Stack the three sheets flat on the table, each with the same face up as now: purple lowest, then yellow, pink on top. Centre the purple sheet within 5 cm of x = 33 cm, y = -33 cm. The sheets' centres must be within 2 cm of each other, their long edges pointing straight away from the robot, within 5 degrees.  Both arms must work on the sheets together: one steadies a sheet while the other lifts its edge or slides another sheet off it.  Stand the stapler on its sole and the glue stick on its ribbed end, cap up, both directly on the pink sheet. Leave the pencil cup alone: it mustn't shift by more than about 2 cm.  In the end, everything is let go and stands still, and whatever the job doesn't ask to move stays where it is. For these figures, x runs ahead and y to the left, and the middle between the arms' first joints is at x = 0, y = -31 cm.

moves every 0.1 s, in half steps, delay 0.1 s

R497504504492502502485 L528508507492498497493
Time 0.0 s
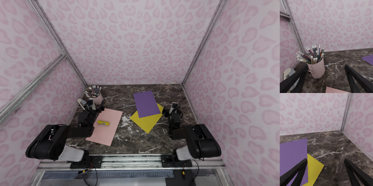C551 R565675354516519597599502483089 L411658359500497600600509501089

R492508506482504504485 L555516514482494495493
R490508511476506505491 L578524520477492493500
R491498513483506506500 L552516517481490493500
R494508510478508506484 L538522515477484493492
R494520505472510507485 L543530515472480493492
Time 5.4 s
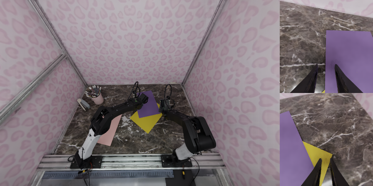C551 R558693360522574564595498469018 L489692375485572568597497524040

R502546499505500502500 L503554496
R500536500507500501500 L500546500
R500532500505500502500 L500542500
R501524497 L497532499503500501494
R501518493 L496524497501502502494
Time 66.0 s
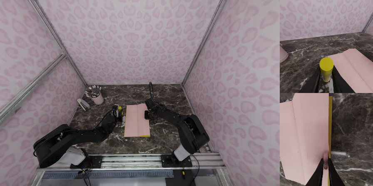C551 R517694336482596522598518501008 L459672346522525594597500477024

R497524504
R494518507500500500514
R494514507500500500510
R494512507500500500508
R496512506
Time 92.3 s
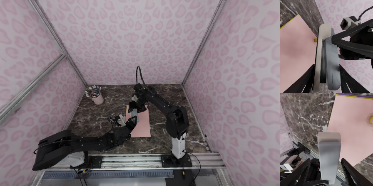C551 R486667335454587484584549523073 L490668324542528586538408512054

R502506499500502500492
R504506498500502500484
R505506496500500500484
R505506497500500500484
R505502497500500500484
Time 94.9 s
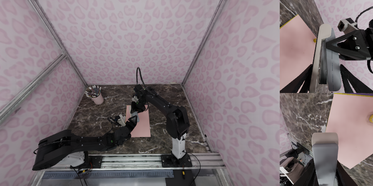C551 R486668334453587484584549522036 L490667324543527586536407511086

R500502504 L496508497
R503504505 L496514497
R503504507505500497490 L496516497496500506500
R503504507 L496514497498500505500
R503504505 L496514497498500505500
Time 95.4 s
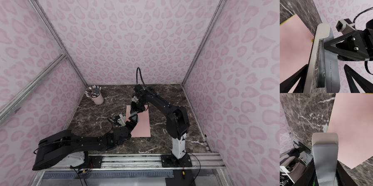C551 R486668334452586483584550522036 L490667324543526587535407511086

R504504505 L496514497
R504504503 L496514497
R504504500 L484506476
R502506499 L474496455
R501504497 L464486438
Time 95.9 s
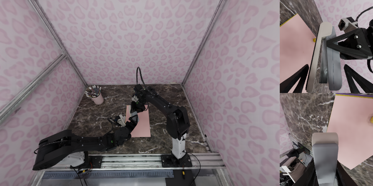C551 R486668335453587485584549522036 L489669321544528585538408511086

R501504497 L456470437
R498524492503500483490 L454470440502494499500
R497544488507500468490 L450480442501492502500
R494562487510500455490 L459492464500490504500
R496576491511502448490 L467502487500490504500
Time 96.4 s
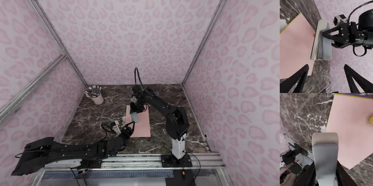C551 R485670333462592489588540527036 L485662307547526584535407509086

R504586498511506444490 L475508503500490504500
R509592505511508439490 L480506505499492503500
R512584506509508445490 L484502503501494502500
R514574507510508451490 L486500502
R519564507506508462490 L488498503
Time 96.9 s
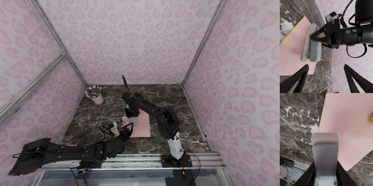C551 R481682330488599497595513530036 L482664307543528586538408511086

R521558508505508469490 L492496502
R520554508502506477490 L498496501
R517552507500506482490
R516556506499504485490
R516564501498504486490
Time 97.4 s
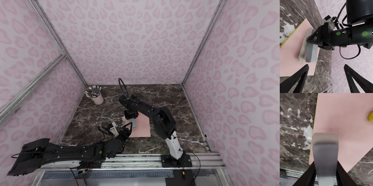C551 R482685331495600501596505528036 L481663307542527586537408511086

R519570498495502485490
R518570496495502485490
R517560499495502485490
R517550499496502487490
R517544499496502487508
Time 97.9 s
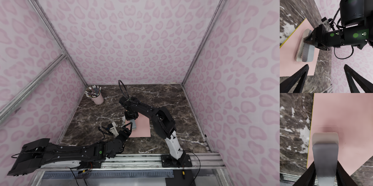C551 R482690331496600500596504528036 L481663307542527586537408511086

R517544499496502487500
R517544499496502487500
R517544499496502487500
R516540497496502487500
R515530495497500488531
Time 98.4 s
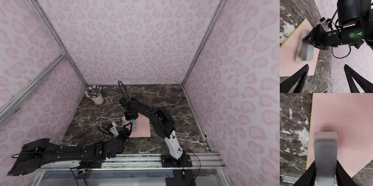C551 R482692332497600501596503527036 L481663307542527586537408511086

R517522494495500489531
R513516494496500491518
R506500495
R503490496
R499490498
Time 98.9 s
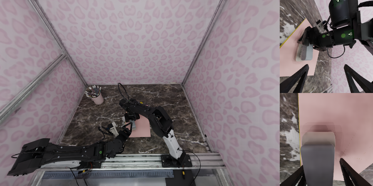C551 R484697331503600499596498527066 L481663307542527586537408511086

R497490499
R497490499
R496460502
R495430503
R493426503
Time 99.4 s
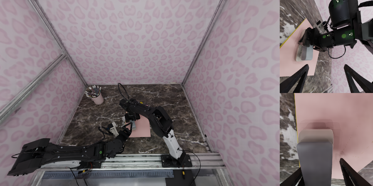C551 R485694331504600498596497527066 L481663307542528586537408511086

R497412504505500506500
R507406497504500505500
R507410497506500504500
R514400502515500508500
R525400501520500508500
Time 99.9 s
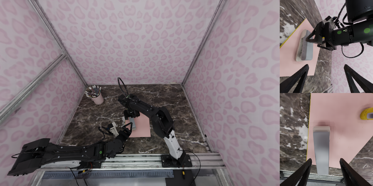C551 R484681331502600500596498527066 L481663307542528586537408511086

R529402501522500509500
R525430501516500506500
R525448501515500504500
R526462503514500502500
R527462505514500502500
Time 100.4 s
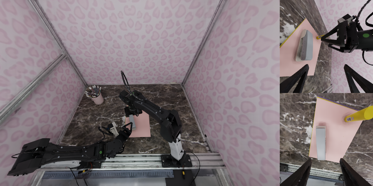C551 R489669331499600510596499527066 L481663307542527586537408511086

R522454509518500505500
R516456510517500507500
R513464509514498507500
R511470510513498505500
R510474511513498505500
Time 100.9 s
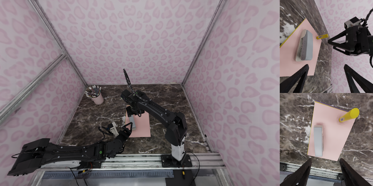C551 R492663330497599516596498526066 L481663307542527586537408511086

R511472510513498505500
R510470511514498507500
R505474511512498506500
R502480513510498506500
R500486513509498505500
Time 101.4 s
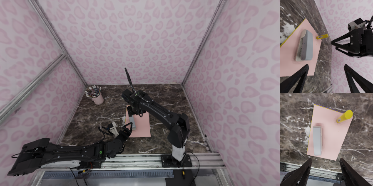C551 R493660330497598518596498526066 L481663307542527586537408511086

R499486512509498505500
R499486512509498505500
R499486512507498506500
R501488511506498504500
R500490509504498505500
R500496504
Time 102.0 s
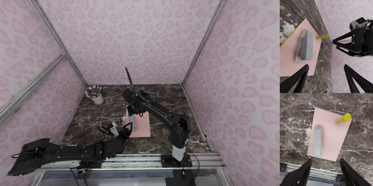C551 R493659331495598521596499527066 L482663307543527586537408511086

hold
hold
hold
hold
hold
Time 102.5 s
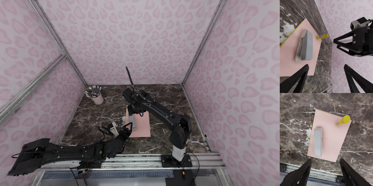C551 R493659332494597522596499527066 L482663307543527586537408511086

hold
hold
hold
hold
hold
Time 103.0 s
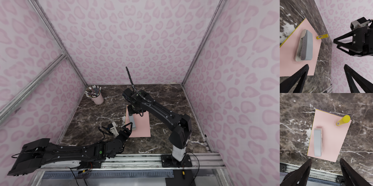C551 R493659332495597522596499527066 L482663307543527586537408511086

hold
hold
hold
hold
hold
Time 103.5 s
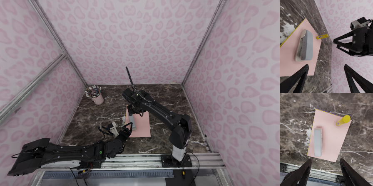C551 R493659332495597522596499527066 L482663307543527586537408511086

done
